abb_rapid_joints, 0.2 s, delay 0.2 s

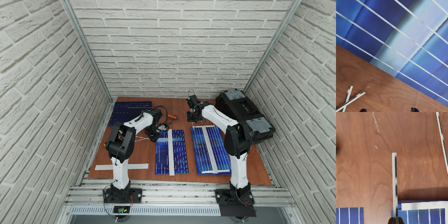R joints 27 121 104 -53 10 22, 456 -111 108, 38 0 -92, 4 -100 1, 3. L joints -23 114 83 -62 -1 29, 328 166 49, -3 2 -100, -78 -62 1, 41. Camera -122 63 878, 64 0 -77, 1 -100 0
T_ROB_R: MoveAbsJ [27.0,120.9,104.5,-52.6,9.8,22.0], vmax, fine, tool0;
T_ROB_R: g_MoveTo 2.5;
T_ROB_L: MoveAbsJ [-22.6,113.6,83.2,-62.1,-0.7,28.7], vmax, fine, tool0;
T_ROB_L: g_MoveTo 41.5;

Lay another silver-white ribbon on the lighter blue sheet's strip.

T_ROB_R: MoveAbsJ [32.4,121.4,102.5,-51.2,11.7,27.3], vmax, fine, tool0;
T_ROB_R: g_MoveTo 0.0;
T_ROB_L: MoveAbsJ [-10.0,113.4,84.5,-61.8,-0.8,86.3], vmax, fine, tool0;
T_ROB_L: g_MoveTo 42.0;
